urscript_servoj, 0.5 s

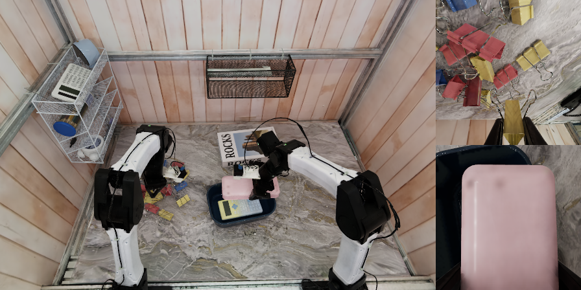R joints 26 108 84 -52 -24 -62, 333 -67 98, 1 46 -89, 100 1 1, 87. L joints -8 116 99 -91 -10 58, 315 288 108, -28 22 -93, -90 -40 18, 20. Camera -118 60 886, 64 -1 -77, -3 -100 -1
servoj([0.4593, 1.8836, 1.4610, -0.9125, -0.4106, -1.0895]) # right
rq_move(6) # right
servoj([-0.1386, 2.0296, 1.7276, -1.5871, -0.1729, 1.0064]) # left
rq_move(197) # left

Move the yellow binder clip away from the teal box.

servoj([0.5213, 1.8903, 1.4944, -0.9834, -0.4608, -1.1528]) # right
rq_move(37) # right
servoj([-0.1386, 2.0296, 1.7253, -1.5835, -0.1729, 1.0064]) # left
rq_move(235) # left
